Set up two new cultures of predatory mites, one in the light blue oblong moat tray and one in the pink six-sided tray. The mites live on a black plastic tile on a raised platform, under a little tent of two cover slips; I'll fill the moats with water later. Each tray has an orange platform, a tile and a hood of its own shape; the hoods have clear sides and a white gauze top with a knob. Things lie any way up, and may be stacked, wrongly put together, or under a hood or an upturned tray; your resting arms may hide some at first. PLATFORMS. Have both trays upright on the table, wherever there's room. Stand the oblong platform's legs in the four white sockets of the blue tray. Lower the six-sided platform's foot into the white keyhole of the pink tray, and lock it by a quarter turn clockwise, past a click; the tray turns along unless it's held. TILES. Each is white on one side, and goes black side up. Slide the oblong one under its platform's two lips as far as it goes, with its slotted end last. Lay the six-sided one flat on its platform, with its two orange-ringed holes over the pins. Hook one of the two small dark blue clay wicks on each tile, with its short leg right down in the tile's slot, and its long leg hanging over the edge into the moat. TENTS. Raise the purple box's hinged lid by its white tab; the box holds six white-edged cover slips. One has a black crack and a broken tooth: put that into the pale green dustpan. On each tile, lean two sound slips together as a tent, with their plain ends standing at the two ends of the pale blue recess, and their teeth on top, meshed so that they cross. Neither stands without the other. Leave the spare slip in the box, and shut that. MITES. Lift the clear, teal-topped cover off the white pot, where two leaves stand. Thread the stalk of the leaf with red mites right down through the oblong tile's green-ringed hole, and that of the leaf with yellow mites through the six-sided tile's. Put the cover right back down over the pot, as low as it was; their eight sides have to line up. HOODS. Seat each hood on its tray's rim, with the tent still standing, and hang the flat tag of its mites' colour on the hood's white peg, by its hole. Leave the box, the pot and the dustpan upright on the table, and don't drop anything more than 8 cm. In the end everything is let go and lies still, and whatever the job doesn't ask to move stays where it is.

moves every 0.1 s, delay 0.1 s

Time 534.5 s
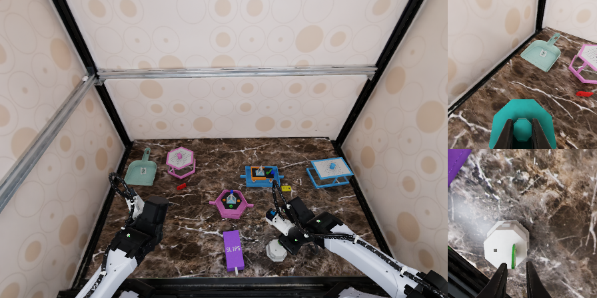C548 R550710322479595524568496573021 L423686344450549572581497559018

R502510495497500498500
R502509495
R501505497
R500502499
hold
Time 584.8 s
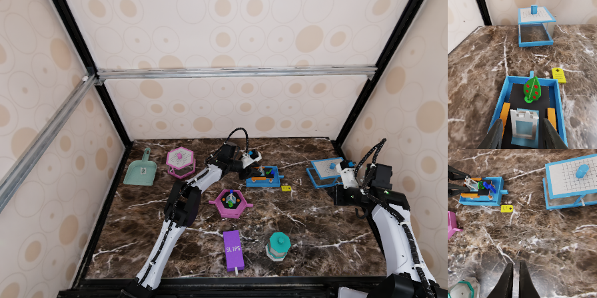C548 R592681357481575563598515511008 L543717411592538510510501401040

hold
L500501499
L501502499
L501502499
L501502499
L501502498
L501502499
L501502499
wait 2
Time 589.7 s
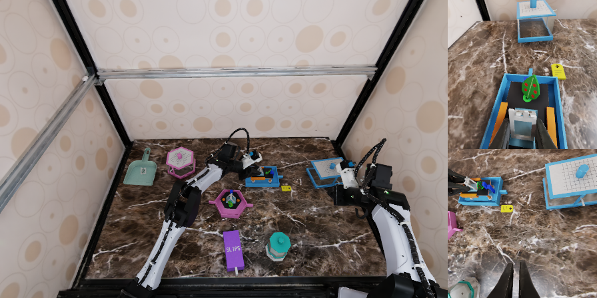C548 R592681357481575563598515511008 L542718411591541510510502401025

hold
hold
hold
hold
hold
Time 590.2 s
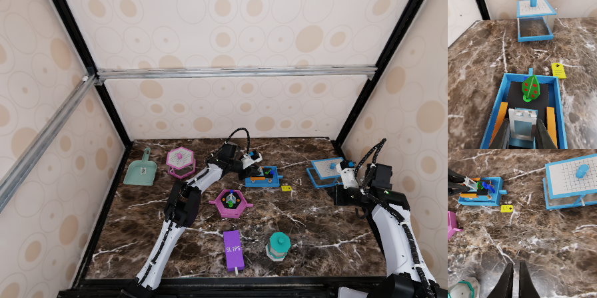C548 R592681357481575563598515511008 L542718411590542510510502401025

hold
L499499500
L498498500
L499499500
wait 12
L500498500
L500498500
L499498500
hold
L500498500
hold
L499498500
L499498500
L498499500
L498498500
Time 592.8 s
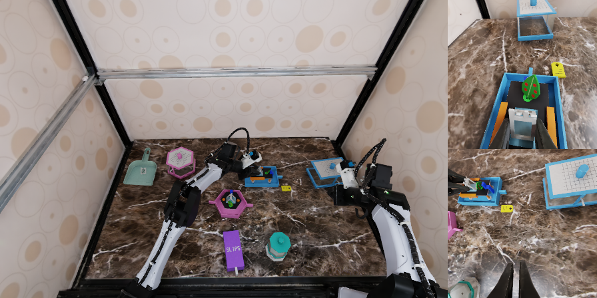C548 R592681357481575563598515511008 L541718411590543510510501401025

L498499500
hold
L499499499
L499499498
L499499498
L500499498
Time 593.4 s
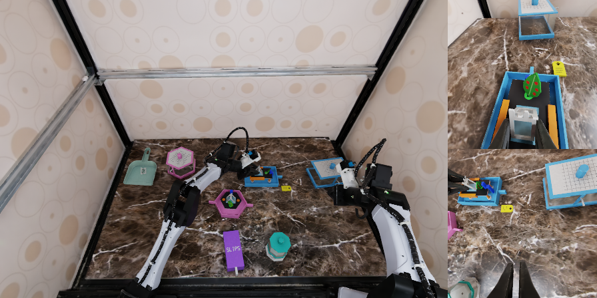C548 R592681357481575563598515511008 L540718411590543510511501401025

L501499498
L501499498
L501500498
L502499498
L502499499
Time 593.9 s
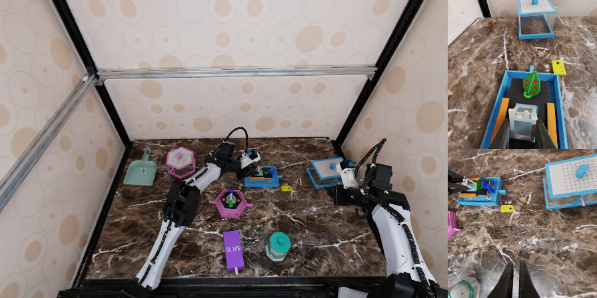C548 R592681357481575563598515511008 L540718411590543510511501401025

hold
hold
hold
hold
hold
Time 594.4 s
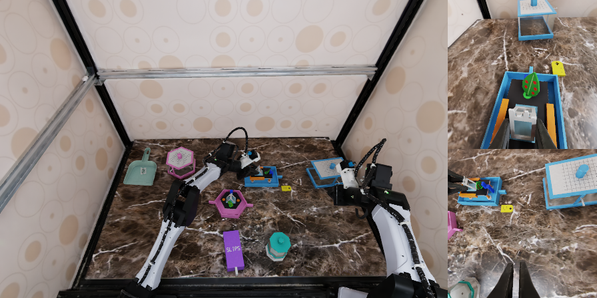C548 R592681357481575563598515511008 L540717411590542510510502401025

hold
hold
L499501500
L498502500
L498501500
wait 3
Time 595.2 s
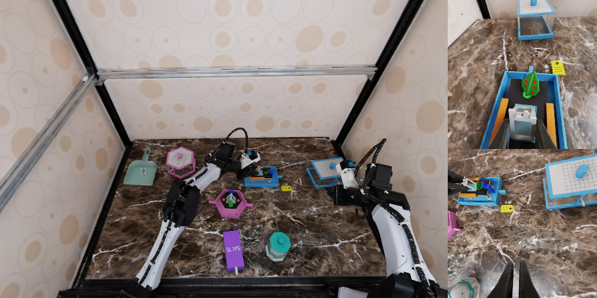C548 R592681357481575563598515511008 L540718411590542510510502401025

L499499500500500501522
L499499500500500501522
L499499500500500501513
hold
hold
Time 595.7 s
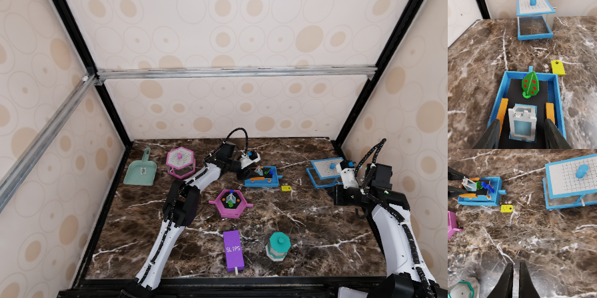C548 R592681357481575563598515511008 L540718411590542510510502400045

hold
L500498501
L500497501
L500497502
L500496502
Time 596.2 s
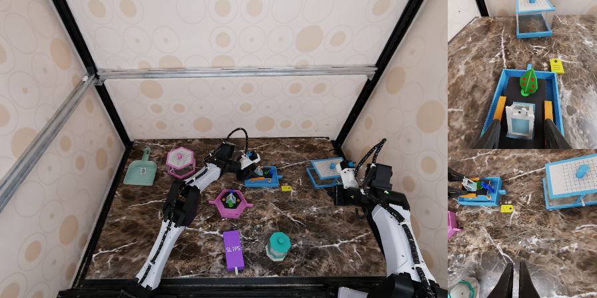C548 R592681357481575563598515511008 L540719410590543509510501400045

L500497502
L500498502
hold
hold
hold
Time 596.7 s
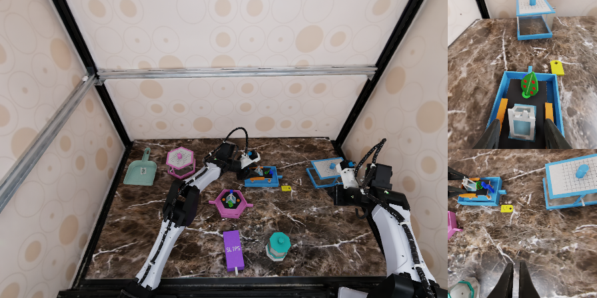C548 R592681357481575563598515511008 L540717411590543509510502400045

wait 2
L499498501
L499494502501499499500
L496491502
L493488501
L484484498
L477482495499500501500
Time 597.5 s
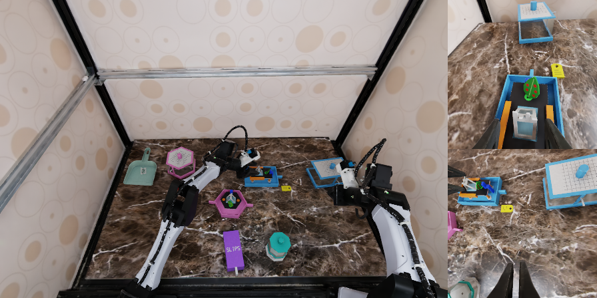C548 R592681357481575563598515511008 L539714411590542511510504401045

L472482493497499502500
L470481492496499502500
L466487492494496502500
L463492494492493503500
L465497496492491503500
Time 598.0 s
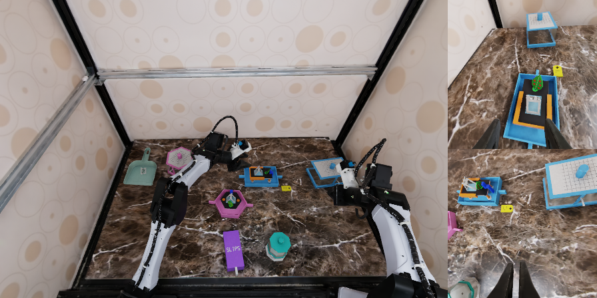C548 R592681357481575563598515511008 L527701412589543516515506401045

L462500499491488504500
L460504501491486504500
L457506503490485504500
L455507505490484504500
L454509506490483505500
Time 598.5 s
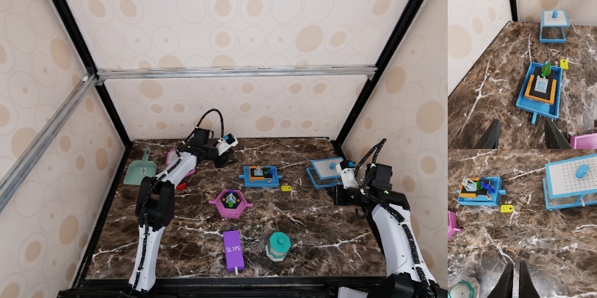C548 R592681357481575563598515511008 L509694415584547529532502405045

L454511504490483505500
L455512503490483505495
L454513503490482504495
L454514504490482504495
L453516504490482504500
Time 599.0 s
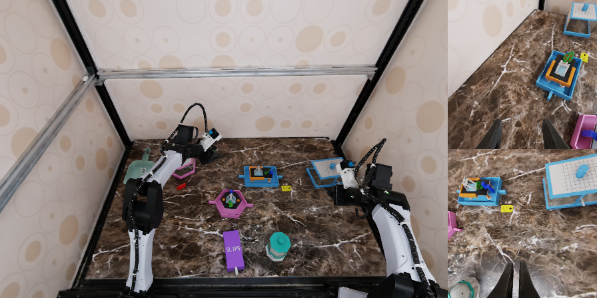C548 R592681357481575563598515511008 L492692418575552542549500413041

L453517504490482504500
L454519503490482504500
L454520503490482504500
L453520503490482504500
L453521503490483504500
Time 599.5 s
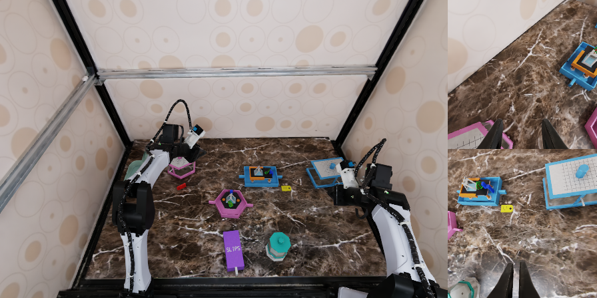C548 R592681357481575563598515511008 L473692421562558553567498425040

L453523503490482504500
L455524503491483503500
L460523502492484503500
L469522501493487502500
L475524500493489502500
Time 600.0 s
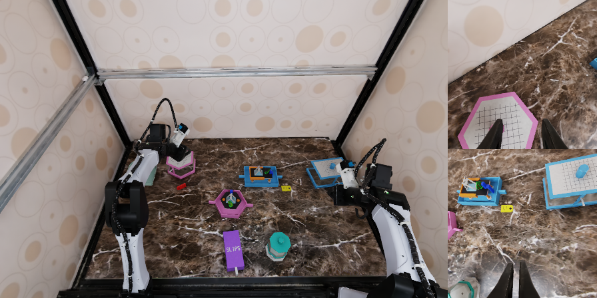C548 R592681357481575563598515511008 L454695425546564562581498441040

L481525499493491501500
L483527498493492501500
L485528498493493501500
L487528498493494500500
L488527498494495500500
